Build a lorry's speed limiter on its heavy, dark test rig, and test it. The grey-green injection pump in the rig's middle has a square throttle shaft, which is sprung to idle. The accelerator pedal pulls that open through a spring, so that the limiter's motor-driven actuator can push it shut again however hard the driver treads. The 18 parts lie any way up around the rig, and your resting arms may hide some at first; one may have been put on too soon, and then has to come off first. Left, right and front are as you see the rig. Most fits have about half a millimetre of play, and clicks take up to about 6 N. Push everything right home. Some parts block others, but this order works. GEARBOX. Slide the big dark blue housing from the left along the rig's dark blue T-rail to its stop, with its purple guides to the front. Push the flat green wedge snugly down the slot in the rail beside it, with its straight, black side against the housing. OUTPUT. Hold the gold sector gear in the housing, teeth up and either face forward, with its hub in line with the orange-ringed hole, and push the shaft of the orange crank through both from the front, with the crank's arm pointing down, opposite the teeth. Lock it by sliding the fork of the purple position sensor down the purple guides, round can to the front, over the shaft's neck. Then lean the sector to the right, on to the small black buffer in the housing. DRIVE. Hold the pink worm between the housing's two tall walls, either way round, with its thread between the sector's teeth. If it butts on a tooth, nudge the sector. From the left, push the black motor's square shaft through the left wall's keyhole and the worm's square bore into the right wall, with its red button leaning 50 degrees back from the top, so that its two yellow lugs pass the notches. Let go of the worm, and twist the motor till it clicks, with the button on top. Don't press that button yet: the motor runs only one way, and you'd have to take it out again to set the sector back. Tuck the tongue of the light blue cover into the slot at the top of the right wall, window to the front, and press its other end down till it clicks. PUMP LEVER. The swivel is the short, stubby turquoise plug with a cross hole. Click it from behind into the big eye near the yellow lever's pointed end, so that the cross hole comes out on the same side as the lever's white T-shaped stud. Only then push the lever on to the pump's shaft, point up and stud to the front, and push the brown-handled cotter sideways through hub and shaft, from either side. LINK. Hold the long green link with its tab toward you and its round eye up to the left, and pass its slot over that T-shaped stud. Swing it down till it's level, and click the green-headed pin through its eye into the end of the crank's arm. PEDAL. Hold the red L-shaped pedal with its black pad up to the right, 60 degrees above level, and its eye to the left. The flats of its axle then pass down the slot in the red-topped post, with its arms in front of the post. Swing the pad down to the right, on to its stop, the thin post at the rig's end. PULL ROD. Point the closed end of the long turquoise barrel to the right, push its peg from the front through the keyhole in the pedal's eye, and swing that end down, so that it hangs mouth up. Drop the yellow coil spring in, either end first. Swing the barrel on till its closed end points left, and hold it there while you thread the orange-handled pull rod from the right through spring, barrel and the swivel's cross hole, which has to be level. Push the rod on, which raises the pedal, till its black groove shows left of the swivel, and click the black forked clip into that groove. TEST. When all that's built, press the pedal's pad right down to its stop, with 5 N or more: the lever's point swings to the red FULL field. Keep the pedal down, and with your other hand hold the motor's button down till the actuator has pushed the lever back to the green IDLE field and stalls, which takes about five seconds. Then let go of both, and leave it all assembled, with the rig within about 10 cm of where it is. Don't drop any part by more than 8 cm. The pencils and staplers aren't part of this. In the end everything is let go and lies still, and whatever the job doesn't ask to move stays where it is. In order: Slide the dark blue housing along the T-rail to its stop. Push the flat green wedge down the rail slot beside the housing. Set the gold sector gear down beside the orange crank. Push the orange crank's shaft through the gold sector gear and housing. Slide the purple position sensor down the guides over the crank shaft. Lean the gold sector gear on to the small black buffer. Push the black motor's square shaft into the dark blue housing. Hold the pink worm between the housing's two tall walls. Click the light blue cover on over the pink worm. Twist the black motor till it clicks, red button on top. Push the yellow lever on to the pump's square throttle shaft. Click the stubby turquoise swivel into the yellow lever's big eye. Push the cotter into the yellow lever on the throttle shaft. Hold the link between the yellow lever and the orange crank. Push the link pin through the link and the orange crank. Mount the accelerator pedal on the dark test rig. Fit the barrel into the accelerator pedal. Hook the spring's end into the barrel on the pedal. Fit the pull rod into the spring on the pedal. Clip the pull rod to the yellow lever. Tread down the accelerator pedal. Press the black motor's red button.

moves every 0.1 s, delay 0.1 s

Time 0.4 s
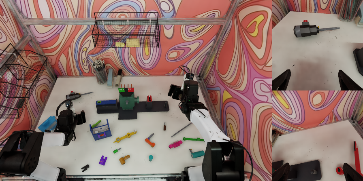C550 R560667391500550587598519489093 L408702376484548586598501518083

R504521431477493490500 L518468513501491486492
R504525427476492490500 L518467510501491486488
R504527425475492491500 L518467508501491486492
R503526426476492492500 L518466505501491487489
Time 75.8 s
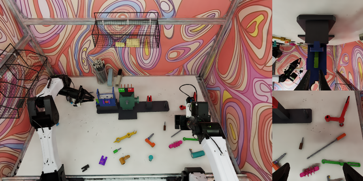C550 R563675347500579561600499501092 L435690391586550503497499600015

L493497502
L496498501
L499498500
L501498500
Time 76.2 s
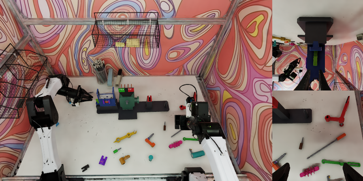C550 R563675347500579561600499501092 L432690391586550504496499600015

L501498500
L501498501
L501499501
L501499501
hold
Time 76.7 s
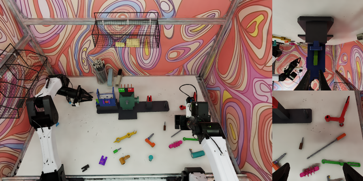C550 R563675347500579561600499501092 L432690391587550503496499600015

hold
hold
hold
R483503502499487499500 L499499495511507509500
R466507504497474497500 L499498489523514517500
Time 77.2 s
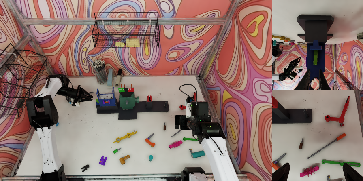C550 R563675347500579561600499501092 L433689391587549504496499600015

R449513503495460496489 L497490479534522526500
R439515503495451495489 L495477472543526531500
R435516499496447496487 L494467470548529534500
R432513496498446497492 L490468469548530535500
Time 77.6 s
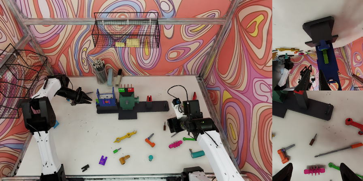C550 R549681347482585550593497537080 L432687384577564503517475595015

R432510490501445499489 L485476470546530537500
R432509487502445500493 L482484471544529538500
R434510481502445502489 L478487472542529539500
R435511476501446503492 L476486474542528539500
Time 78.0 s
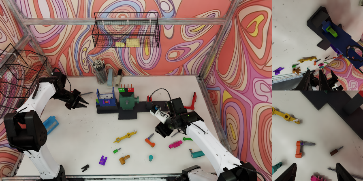C550 R529688343463588530560498580066 L431679370557581513553451569015

R438511470501446506489 L473485477541527540500
R440511466501447507493 L471486478540526541500
R444511460501448509489 L469487480538525542500
R446510457501448511492 L467489482537523542500
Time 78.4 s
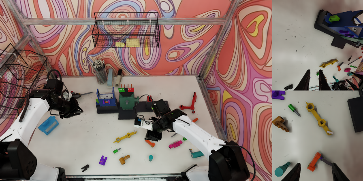C550 R511694334452587505510500599052 L426676357535589530583456533015

R452510454500451512485 L466490484534520542500
R456510453498453512489 L466491485533518541500
R466510459497462510494 L473493488528514533500
R474509465496471507500 L480495489523510525500
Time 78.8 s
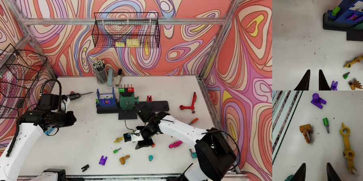C550 R497699321449584479463500593036 L420676345515586548598482503015

R485504477497482505500 L486493499517506517500
R492499486497490504500 L490491507512503511500
R495496492497495504500 L492490513510500508500
R496496493497497503500 L493490513509499506500
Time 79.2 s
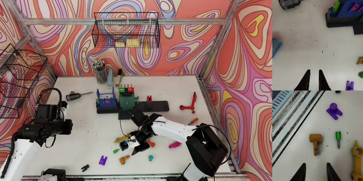C550 R493702316451582470447499585036 L417677341508583555600495493015

R497497493496497502500 L494489512509498505500
R498497493496497501500 L494489511509498504500
R499498493496498501500 L495490510509499503500
R500499494497499500500 L497493507507499502500
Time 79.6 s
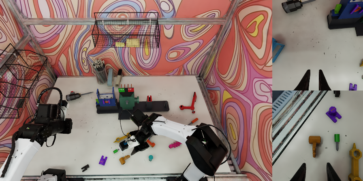C550 R492701316449580469445498584036 L416676342505581558600498493015

R501501495 L498496505504499501500
R502501496 L499498503
R501501498
hold
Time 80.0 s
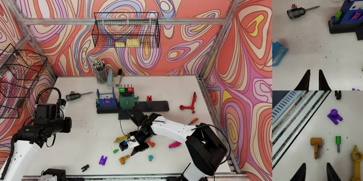C550 R492701315449580467444499583036 L415674344503578562600501494015

hold
L501502499
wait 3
R495504501501501501500
R490507502502502501500
R488512499501503501500
R489517497501503501500
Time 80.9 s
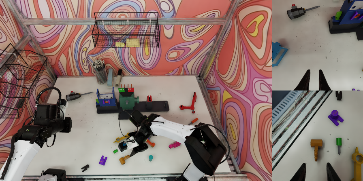C550 R490701314449579467444499583036 L415675344503578562600501494015

R493518496500503500500
R495517496500503499500
R496514498501503499500
R497513498
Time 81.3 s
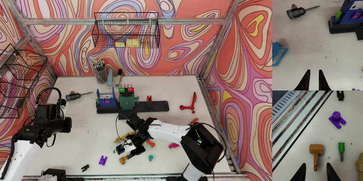C550 R488705312449579466444499583036 L415675344503578562600501494015

R498513499
R498513500
R499513501
R499512500
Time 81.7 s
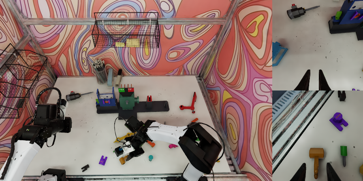C550 R486707310448579466445499583036 L415675344503578562600501494015

R501512500501502498488
R502511499500501497488
R503510500500502497494
R503508501
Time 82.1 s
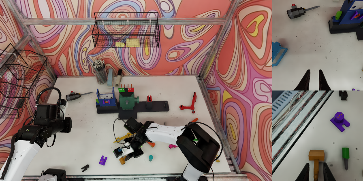C550 R485709310449579466445500583024 L415675344503578562600501494015

R503506501
R503506502
R503506502
R503506502
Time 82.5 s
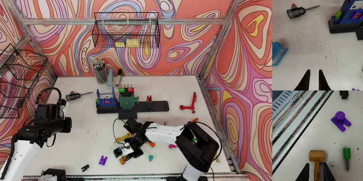C550 R485710310449579466445501584024 L415675344503578562600501494015

R503505501
R502504501
R501502501
hold
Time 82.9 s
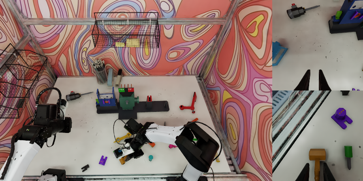C550 R486711310450580467446501584024 L415675344503579562600501494015

hold
hold
hold
R500500500500499500475
R500500500500499500475
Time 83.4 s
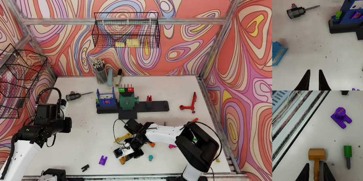C550 R486711310450580467446500584016 L415675344503579562600501494015

R500500500500499500492
R500500499500499500493
R500500499500500500493
R502500498499500499493
R504501497498500498493
R509493495498499496493
R512485494499499493493
R518476498506496488493
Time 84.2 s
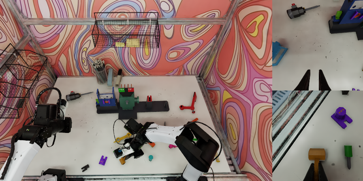C550 R487711310451580467446502584008 L415675344503579562600501494015

R520467503514493484493
R520464511526487481493
R522468517534482477493
R524481520538479475493
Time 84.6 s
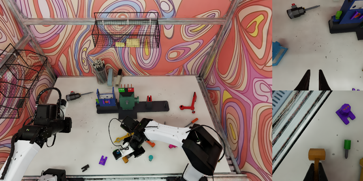C550 R490704310466591475439499580008 L415675344503579562600501494015

R525490522539477474493
R523496523536478476493
R518497524533480478493
R514495524530482480493
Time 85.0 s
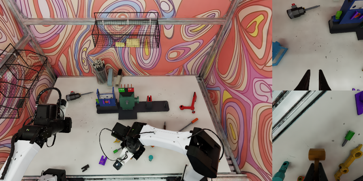C550 R494702313489599500423491563008 L415675344503579562600501494015

R511493523528483481493
R508488522527483483493
R505485522527483484493
R501486519525484487493
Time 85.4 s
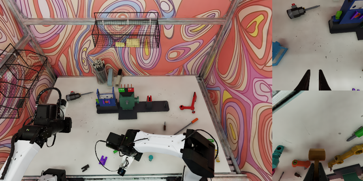C550 R497703317506596528410494542008 L415675344503579562600501494015

R497489517522485489493
R495499513517489493493
R494510511512492496493
R501518507507496496493
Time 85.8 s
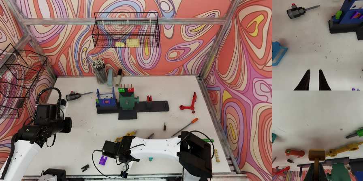C550 R496702319510589545404497528008 L415675344503579562600501494015

R506522504504498495493
R505513503503498497493
R502504503503498499493
R499497504503498500493
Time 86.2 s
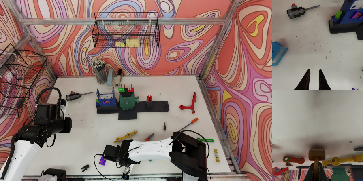C550 R498709319513588546404500526008 L415675344503579562600501494015

R499496504503499500493
R501496504503499499493
R501496504503499499493
R501496503503499499493
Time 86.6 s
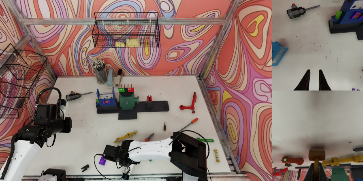C550 R497709320512588547403500526008 L415675344503579562600501494015

R501496502
R501497501
R501498501
hold
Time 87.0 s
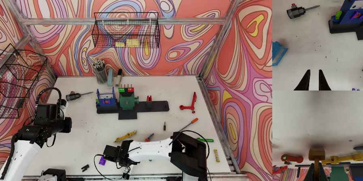C550 R497709320513586549403500525008 L415675344503579562600501494015

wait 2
R500500500
R499501500
R499503500
R499504500
R500505500
R501507499
R501506499
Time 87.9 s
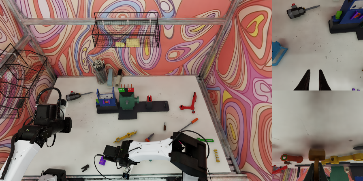C550 R498709321513586549403500525008 L415675344503579562600501494015

R500505500
R498503500
R498503500
R499503500
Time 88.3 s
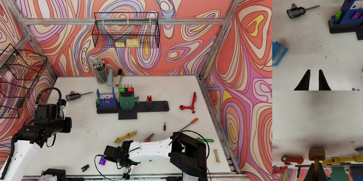C550 R498710320513586549403500525008 L415675344503579562600501494015

R499503500
R499503500
R500503500
R500503500
R501503499
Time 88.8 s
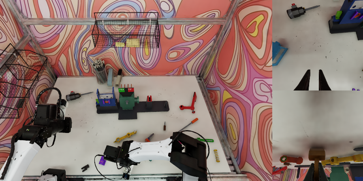C550 R497710321512586549403499525008 L415675344503579562600501494015

R501503499
R501503499
R501503499
R501503499
R500500500
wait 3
R500500500500500500514
R500500500500500500514
R500500500500500500511
R499498500
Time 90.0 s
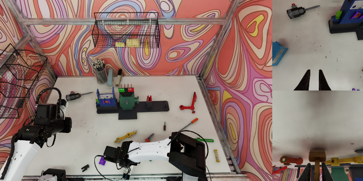C550 R498710321513586550403500525020 L415675344503579562600501494015

R499497500
R499497500
R501497499
R502497499500500500500
R504491495500501499500
R505485491500501498500
R503477487
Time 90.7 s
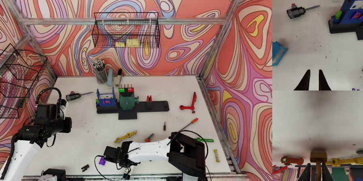C550 R499710320514586549403502525020 L415675344503579562600501494015

R498470486
R492468488501501504500
R490470491501501505500
R494478494501501504500
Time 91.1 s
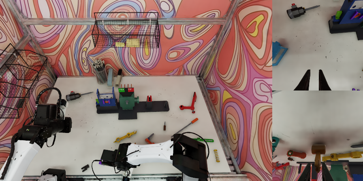C550 R497705316514586549403503524020 L415675344503579562600501494015

R497485496500501503500
R499489498
R498490499
R497490499500501503500
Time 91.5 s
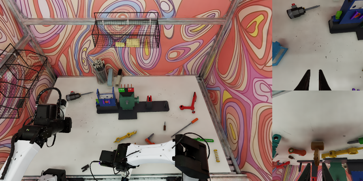C550 R497703315514586549403502524020 L415675344503579562600501494015

R497490499500500503500
R497491499501500503500
R498494499
R499497499
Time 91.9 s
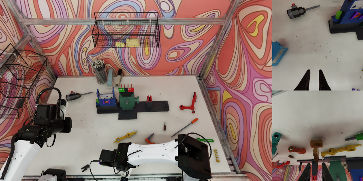C550 R496700315512586549403500525020 L415675344503579562600501494015

hold
hold
hold
R515498496500500499500
R531495491
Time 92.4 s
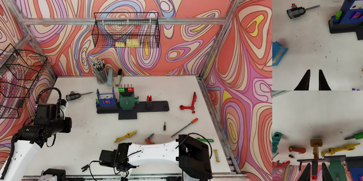C550 R496700315512586550403499525020 L415675344503579562600501494015

R554496486500501499500
R570499483499502498500 L501500499
R569506487498508501500 L509498503497503500500
R563510491497513504500 L516495508495505499500
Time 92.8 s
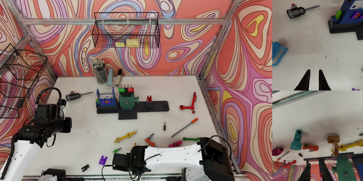C550 R511697311510586550403496525020 L416675344504579562600501494015

R545512500496524510500 L527489516493507499500
R532511507495533515500 L534484523493508499500
R519507516494542519500 L541484524493509499505
R512505519494546523500 L543486522493509499505
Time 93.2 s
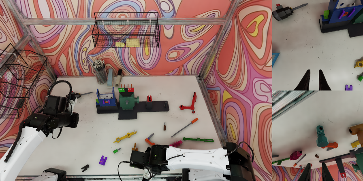C550 R525697311510589545413485547020 L425674349510584554598499483016

R508503521496547525500 L545489521493508500505
R505499522497547527500 L548493520492508501500
R505496524499547528500 L551498517491508501500
R505494526500547528500 L551501515491508502500
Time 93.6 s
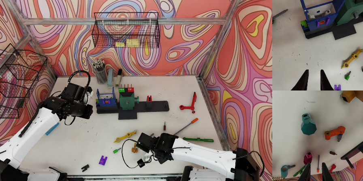C550 R531697319510592538451471583020 L443671357517588545595497470021

R505491528501547529500 L553505510492508503505
R505488530502547530500 L556508507492508504505
R506485531504546530500 L558512503492508504505
R508483532505546530500 L558515501492507505500
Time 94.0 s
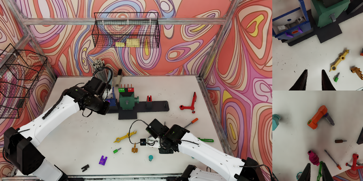C550 R536694325506594535498465594020 L460673361520591536591496459025

R510481532507545530500 L558520496492507506500
R513480533508545530500 L558522492493507506500
R516478532509544530500 L558526486493508507510
R518476533510543530500 L557529483493508507510
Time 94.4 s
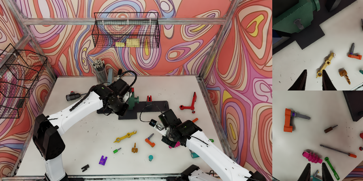C550 R543689334500592539557468576020 L485680360520595525585496447029

R521474532512542530500 L556533478494507508506
R523472532514542529500 L554536473494507509500
R526471529515540528500 L550539468494507509500
R528469528516538526500 L548540466495508509500
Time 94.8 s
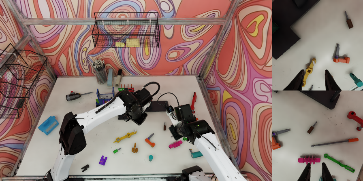C550 R553683340498588548590482538020 L507691352517597517578497437037

R526472524515531520500 L538537470496506508500
R523474521514524515500 L530533476498505507500
R512481517511514510500 L513521487499501506500
R505486515509507507500 L502510497500499504500
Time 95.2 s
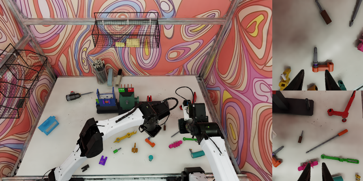C550 R562678344500583555600495507020 L521702342514598512571498430037

R500489514507503504500 L495502503500498503500
R499490514507501503500 L494501505500498503500
R500490514507501502500 L494501505501498503500
R500490514507501502500 L494502505500498503500
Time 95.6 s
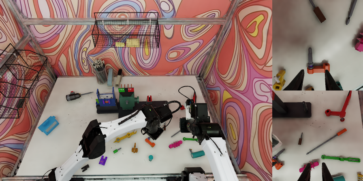C550 R563677344500582557600498501020 L524704340512599511570499429037

R501491512506501501500 L494504504500498503500
R501493509505501501500 L495504503
R501496506 L497503502
R500499503 L499501501
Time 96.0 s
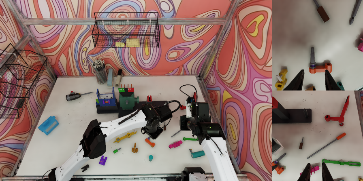C550 R563674347500579561600500500020 L522704341510599511571501430037

hold
hold
R500502499
R500502499
